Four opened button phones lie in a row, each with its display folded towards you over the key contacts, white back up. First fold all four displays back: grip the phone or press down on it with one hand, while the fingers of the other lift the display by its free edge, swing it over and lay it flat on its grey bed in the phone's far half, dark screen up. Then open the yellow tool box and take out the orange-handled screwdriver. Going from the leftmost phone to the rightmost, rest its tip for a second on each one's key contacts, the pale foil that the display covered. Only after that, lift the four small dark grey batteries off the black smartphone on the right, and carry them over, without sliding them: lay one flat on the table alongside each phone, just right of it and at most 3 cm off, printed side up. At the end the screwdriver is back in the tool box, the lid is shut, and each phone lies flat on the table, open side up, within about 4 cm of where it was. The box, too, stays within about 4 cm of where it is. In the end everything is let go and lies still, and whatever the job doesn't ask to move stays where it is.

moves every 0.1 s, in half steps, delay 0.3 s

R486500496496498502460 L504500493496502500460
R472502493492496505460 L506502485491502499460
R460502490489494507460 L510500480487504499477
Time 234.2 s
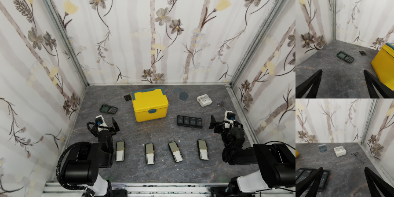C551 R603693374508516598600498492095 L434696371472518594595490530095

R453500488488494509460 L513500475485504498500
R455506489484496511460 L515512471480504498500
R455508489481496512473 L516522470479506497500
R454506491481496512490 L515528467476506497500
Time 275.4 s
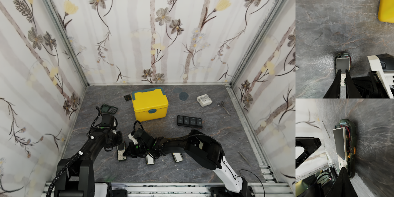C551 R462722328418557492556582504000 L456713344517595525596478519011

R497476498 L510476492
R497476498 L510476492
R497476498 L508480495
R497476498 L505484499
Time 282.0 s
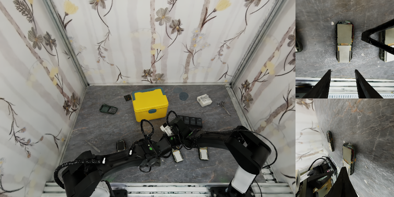C551 R509713337421561497561579503000 L501711317503598519600496506054

R516504496 L493516500499496509500
R512502496 L490512501500496507500
R512502496 L489510503500496507500
R512502496 L487512502500498507500
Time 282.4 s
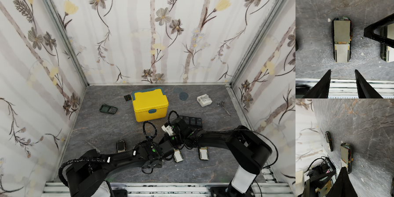C551 R511714337422562497562578503000 L502713316501598519600498505054

R512502496 L486512501499498509500
R509502496 L488510500500498507500
R504500498 L488508500499498506500
L493504500
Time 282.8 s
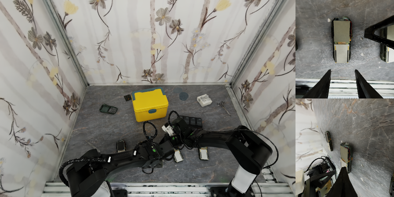C551 R511714337422562496562579502000 L502713316501598519600498506054

L496504500
L497502498
L497502498
hold
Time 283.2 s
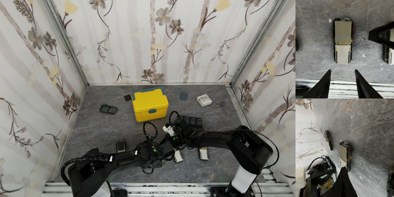C551 R512714336421561495561579501000 L502714316499598520600499506054

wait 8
R485504498 L498510499503500499500
R469508493 L500520500
R456510495 L499528502
R450514498 L506530506
R457516505 L508522507
R465520512 L509518508503498495500
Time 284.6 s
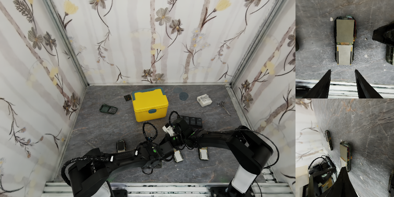C551 R511714336421561495561579502000 L501716316498598519600501507054

R469522512 L508514507503498495500
R468524511 L508514507
R473520510 L507512504
R476518509 L507510504
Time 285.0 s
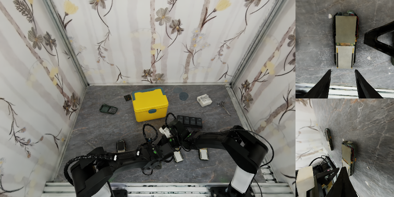C551 R507715334421561494561579502000 L501719316498598519600501507054

R479520511 L504508505
R478522510 L502510504
R481524508 L502510504
R481522508 L502510504
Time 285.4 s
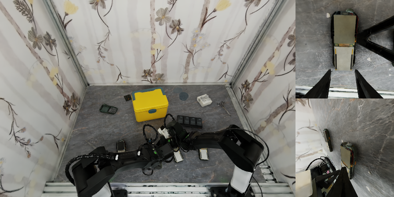C551 R505717335421561494561579502000 L501721316499598520600500507054

R484516507 L502506504
R484516507 L502506504
R485514505 L502504504
R488516504 L502504504
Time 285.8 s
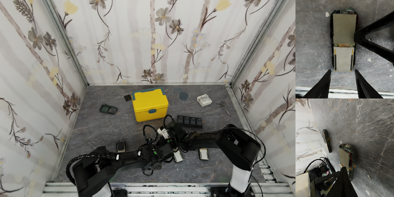C551 R504719335421561495561579502000 L501721316499598520600500507054

R488516504 L501504503
R488516504
R488512504
R491502504
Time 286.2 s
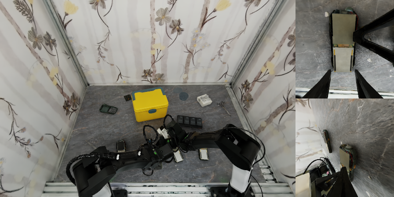C551 R504719335421561495561579502000 L502722316499598520600499507054

R494496506
R498498503
hold
hold
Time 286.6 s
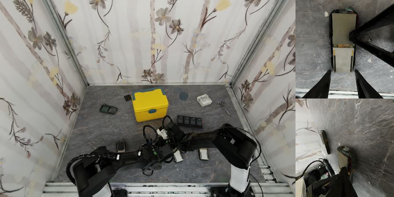C551 R503721335421562496562579501000 L501722316499598520600499507054

hold
L500500500500502500495
L500500500500500500495
L500500500500500500495
L500500500500500500495
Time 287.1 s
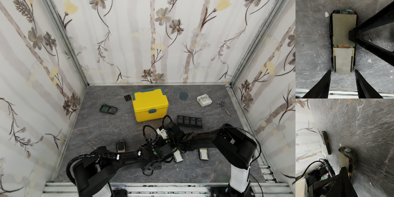C551 R502721336421561496561579501000 L501722316499598520600499507053

L500500500500500500495
L500500500500500500495
L500500500500500500495
L500500500500500500495
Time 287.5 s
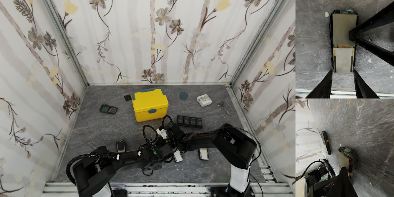C551 R503721336421561496561579501000 L501722316499598520600499507046

L500500500500500500495
L501500498500500500495
L500500500500500500495
L500500500500500500495
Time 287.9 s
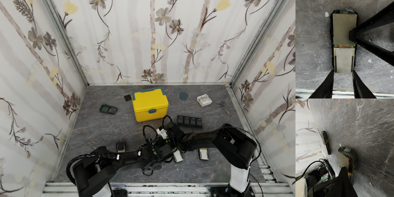C551 R503721336421561496561579501000 L501722316499598520600499507040

L500500500500500500509
hold
hold
hold
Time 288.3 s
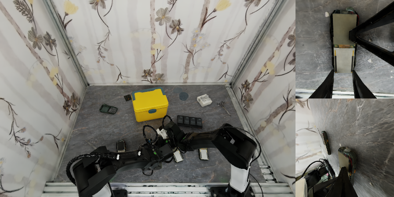C551 R503721336421561496561579501000 L501722316499598520600499507040

R503510499500498500508
R503522499
R504530500
R507530500
R511530497
R516530493
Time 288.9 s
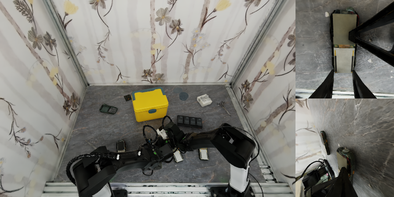C551 R502722336421561496561579501000 L501722316499598520600500507040

R518530490495500492500
R520530491496502491500
R520530491496502491500 L500498500
R520530491496502491500
